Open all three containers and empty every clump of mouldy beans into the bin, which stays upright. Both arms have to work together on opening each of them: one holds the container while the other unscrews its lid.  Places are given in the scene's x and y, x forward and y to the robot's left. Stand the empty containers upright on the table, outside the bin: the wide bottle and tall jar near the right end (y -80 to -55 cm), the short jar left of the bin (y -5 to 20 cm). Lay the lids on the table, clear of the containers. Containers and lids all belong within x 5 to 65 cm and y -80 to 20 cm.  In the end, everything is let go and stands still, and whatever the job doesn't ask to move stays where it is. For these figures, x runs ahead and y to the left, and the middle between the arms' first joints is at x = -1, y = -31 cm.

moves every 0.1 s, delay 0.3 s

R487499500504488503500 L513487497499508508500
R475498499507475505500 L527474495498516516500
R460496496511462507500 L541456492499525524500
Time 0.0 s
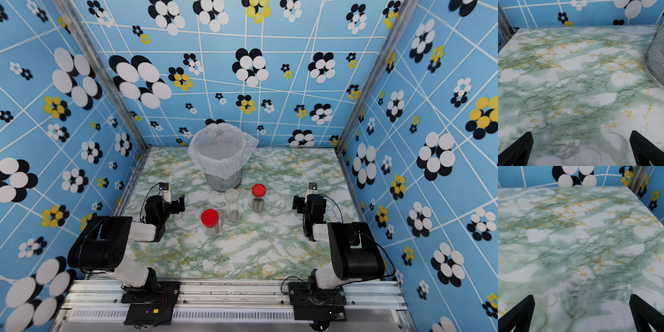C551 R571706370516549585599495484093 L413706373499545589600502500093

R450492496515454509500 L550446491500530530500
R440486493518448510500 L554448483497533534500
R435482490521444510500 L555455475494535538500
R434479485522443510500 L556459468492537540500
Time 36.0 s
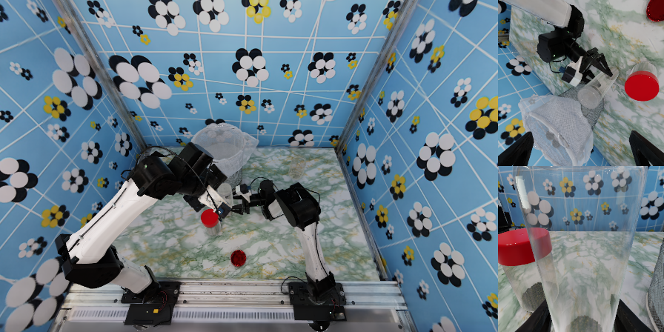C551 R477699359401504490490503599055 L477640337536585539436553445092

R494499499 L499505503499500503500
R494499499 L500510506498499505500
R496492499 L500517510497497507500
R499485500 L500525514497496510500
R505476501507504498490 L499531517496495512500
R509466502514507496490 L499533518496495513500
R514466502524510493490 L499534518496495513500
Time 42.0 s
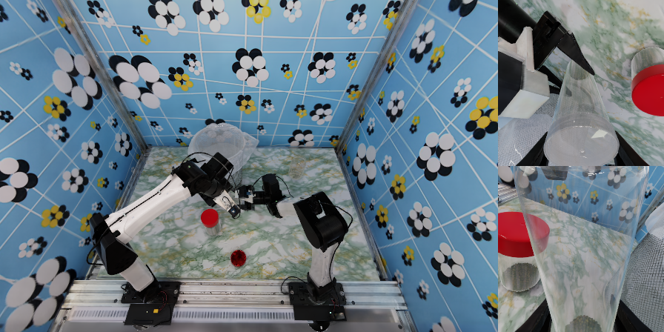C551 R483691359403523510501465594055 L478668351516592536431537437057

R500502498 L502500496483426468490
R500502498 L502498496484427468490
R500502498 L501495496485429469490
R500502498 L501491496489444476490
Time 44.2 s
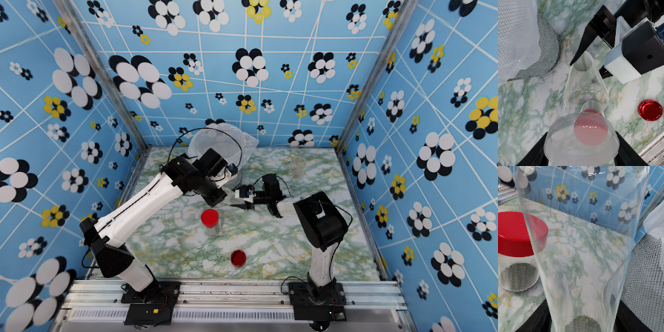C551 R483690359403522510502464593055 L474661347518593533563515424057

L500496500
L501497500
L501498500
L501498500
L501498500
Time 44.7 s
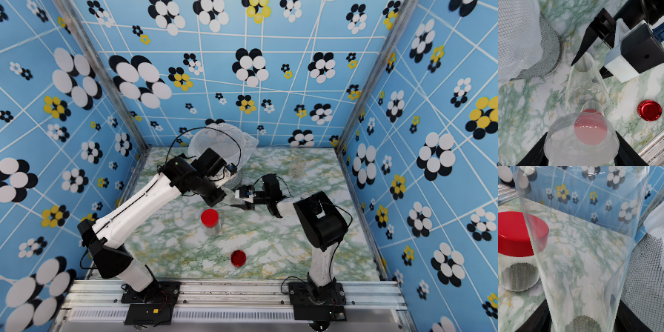C551 R483691359403522510501464593055 L473660347519592533563515424057

L501498500
L501498500
L501498500
hold
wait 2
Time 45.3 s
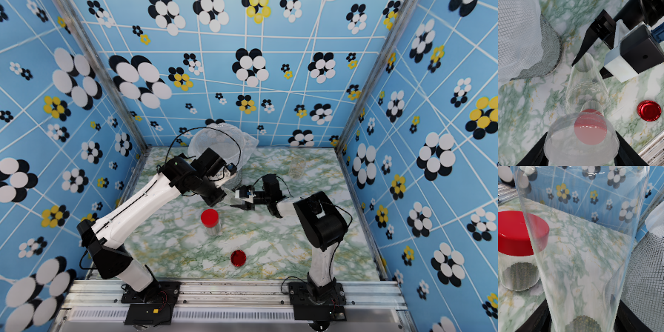C551 R483691359403523510501465594055 L473660347519592534564515424057

hold
hold
hold
L488505483499508504490
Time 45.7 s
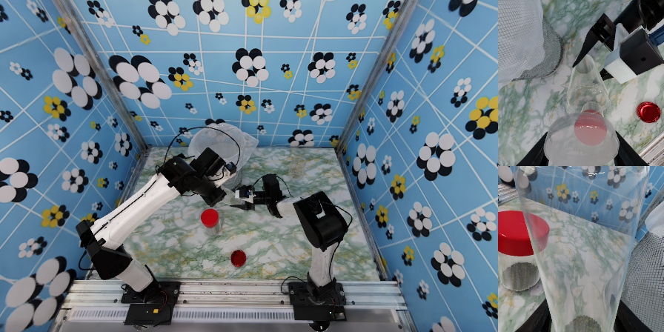C551 R483691359403523510501465594055 L473659347520592535564515425057

L476508467498516507490
R511491506503504499490 L467517451497526511490
R522483512507508498490 L466523443496533512490
R538469521513514496490 L468539441493539515490
R551454531520519496490 L471552441490542517490
R559443539526523494490 L475563445488544517490
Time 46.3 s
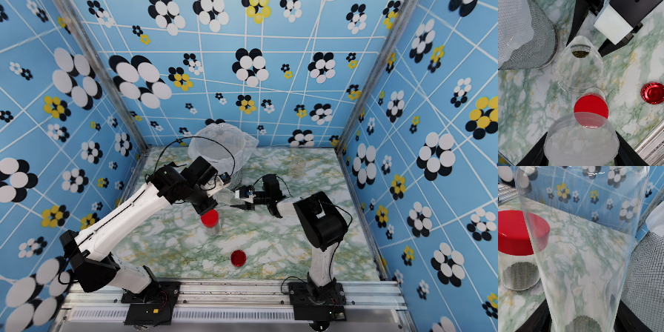C551 R483691359403523510501465594055 L465662338517593532554518418057

R561442541528524492490 L478568449487544516490
R560443544528525490490 L484569458487543512490
R557440548529525488490 L489570464488541510490
R549433554532523487490 L494566473489536507490
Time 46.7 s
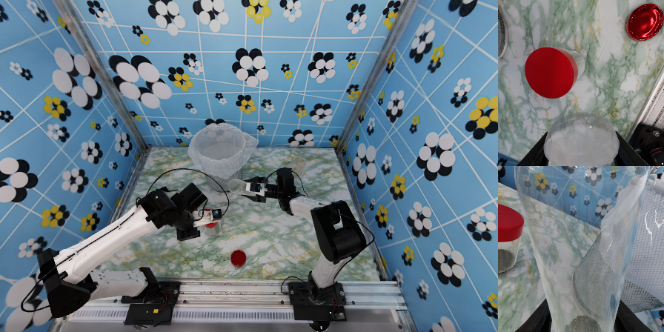C551 R498678368407523530515448584055 L453680320509598518517516403057

R543428556533522487490 L498562478491532504490
R529428559533518486490 L504550488493522501490
R519431562532516485490 L507542494495514499490
R502442567531514485490 L510529497497508497490
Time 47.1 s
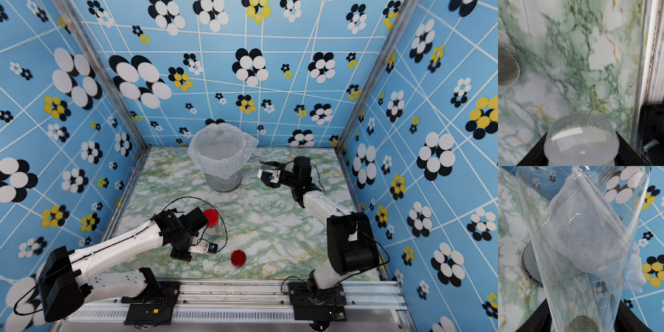C551 R514662382419520555524426562055 L446703308498600504481504402057

R491452568529513485490 L509522497497506497490
R478458565530511486490 L507514496497504498490
R467457561532508486490 L504510493495504499490
R464455552536506487490 L502507492495504500490
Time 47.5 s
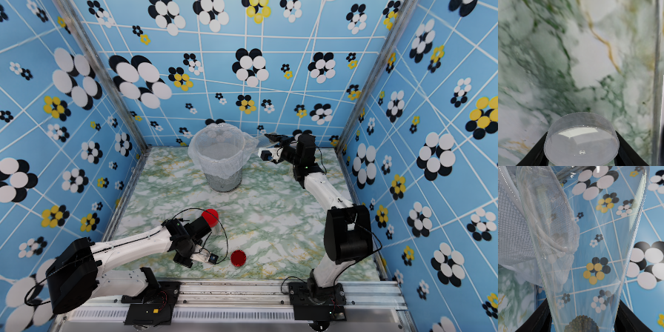C551 R517642402428509569519407532055 L446715307497600503469502405057

R464453546540505488490 L500506490494504501490
R471451532545502488490 L499505489493503502490
R476447521550499487490 L498505489493503502490
R483445506553497487490 L498505488493503502490
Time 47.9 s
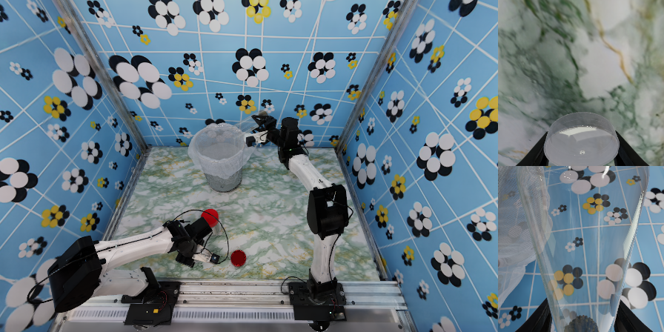C551 R504634421429499571505400503055 L448717308500600505468505405057

R487442494554495487490 L498505489493503502490
R491448484550495488490 L498505489493503502490
R495453480546495490490 L498504488493503502490
R500467483532498494490 L498504489493503502490
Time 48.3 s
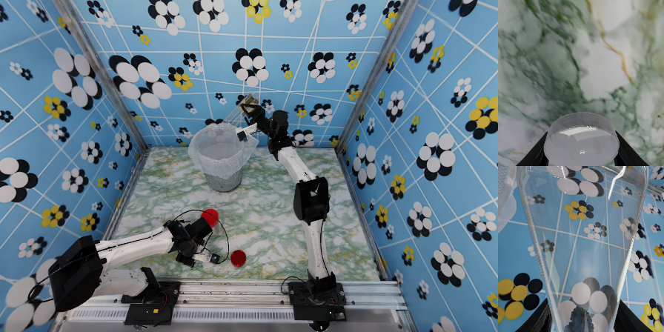C551 R494625430424480562493408462055 L448718308500600505468505405057

R503477489520500497490 L498504489493503502490
R505486495511502499490 L498504489494503502490
R506488498507502501490 L498504489494503502490
R507488500506503502490 L498504489493503502490
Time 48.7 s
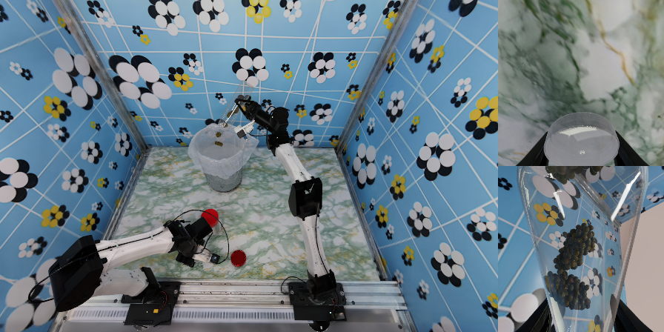C551 R490615426417467545489430430055 L448718308500600505468504405057

R508488501505503502490 L497504489494503502490
R508488501504503502490 L497504489493503502490
R508489502504503502490 L497504489493503502490
R508490502503504502490 L497504489493503502490
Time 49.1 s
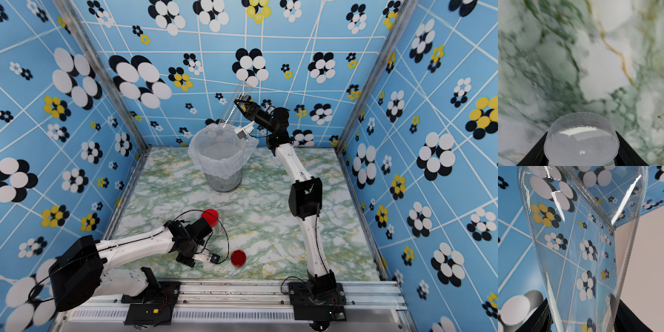C551 R490614425416467543489433427055 L448718308500600505468504405057

R508490503503504502490 L497504489493503502490
R508490503503504502490 L497504489494503502490
R508490503503504503490 L498503490495502502490
R508490503503504503490 L498503491495502501490
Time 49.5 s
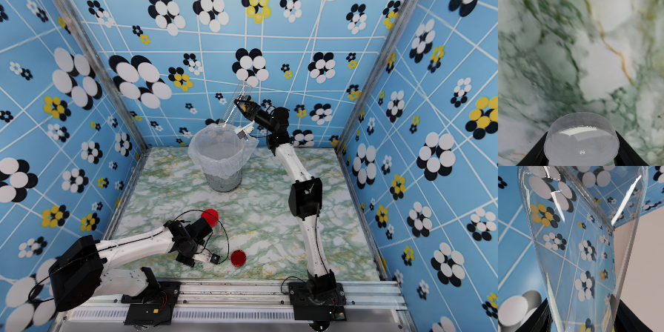C551 R490614424416467542489433426055 L448718308500600504467504406057

R508490503503504503490 L498503491495502501490
R508490503503504503490 L498503492495501501490
R508491503502504503490 L497503492495501502490
R508491503502504502490 L497503492496501502490
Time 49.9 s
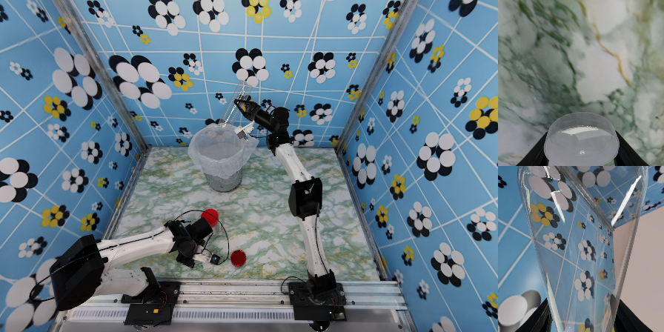C551 R490614424416466542489434426055 L448718308500600504467503406057

R508491504502504502490 L497503492496501502490
R508491504502504502490 L497503492496501502490
R508491504502504502490 L497503492496502502490
R508491503502504503490 L497503492496502502490
R508491504502504503490 L497502493496501502490
R508492503502504502490 L497502493496501502490
R508492503502504502490 L497502493496501502490
R508492504502504502490 L497502493496501501490
R517498497487498504490 L497501493496501501537
R527504491473493505490 L497501493496501502537
R540513481459489508490 L497497494496501502525
R549504468454487512490 L497493494496501502500
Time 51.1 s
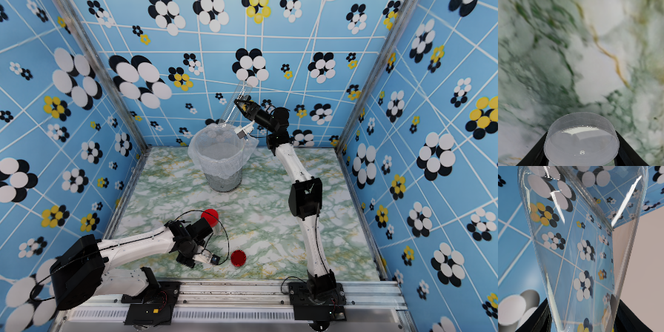C551 R490614424416466542489434426055 L448718307500600503466503406062

R553503455450487516490 L498482494497501501500
R552508449448487519490 L500471496
R553523447446489522490 L505454494503504496500
R553534448444491524490 L507444489507508493500
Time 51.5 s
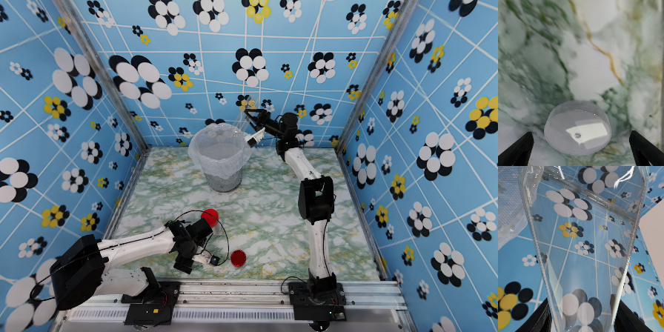C551 R501628422413483547498408462055 L447718306498600501466501406092

R555542449443494526490 L509433493510509492500
R555543450444497527490 L509427502511508492500
R555542452447501528490 L510424519510505493500
R555542454450505529490 L510424528509504494500
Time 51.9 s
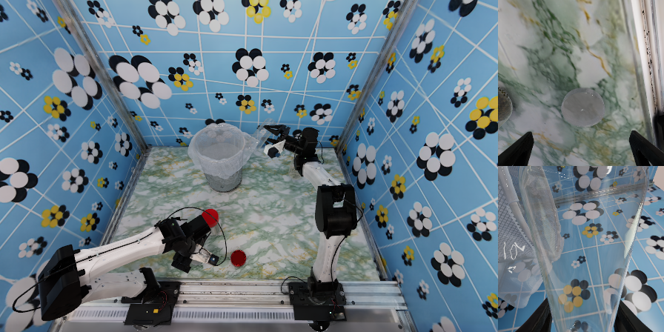C551 R519642407412493548519404520055 L451704306506600507461509408092

R554543461455510529490 L509426537508504495500
R554544468459515529490 L509430541506504496500
R555542479465518527490 L508440538504504496500
R556541487470519526490 L508448533502505495500
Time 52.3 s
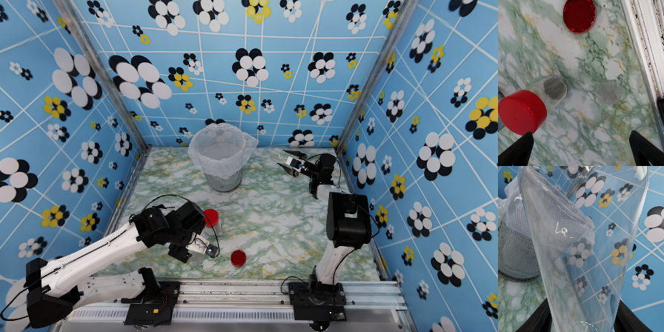C551 R538664392417500555544440567055 L457678313520596520459527413092

R552541495477518522490 L504470516500505497500
R547546499480517520490 L501487504498505499500
R529539500488512513490 L499499495497505501500
R515530501496508507490 L500499496498503500500
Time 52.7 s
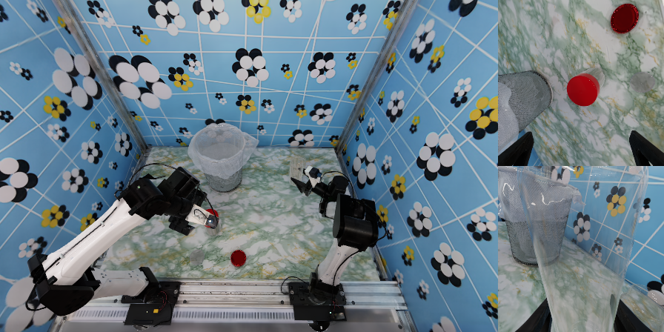C551 R556681384427504568567483572055 L460658327526592528462536415092

R506520501501504502490 L502498498
R504514500503503501490 L502498499
R503506500503503500490 L502498499
R503503500502503500490 L502498499
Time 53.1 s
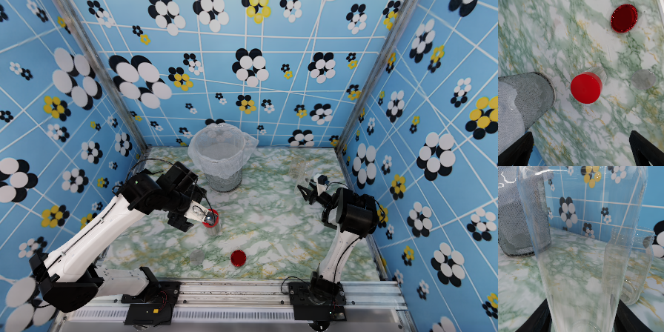C551 R565697384434506575575504566055 L460657327526593526459535416092

R503502500500503501539 L502498499
R503501501500503501539 L502498499
R505499499499503501526 L502498499
R506496497498503500500 L502498499
